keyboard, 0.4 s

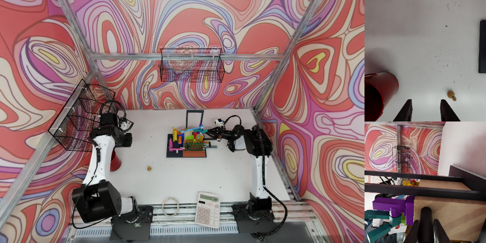R 174 791 567, -99 -3 14, -2 100 7, 17. L -291 690 426, 4 91 40, 100 -5 1, 32. Camera 890, 1 77 64, 100 -1 0

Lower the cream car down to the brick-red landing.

R> r10 w1 i4 q1 x17
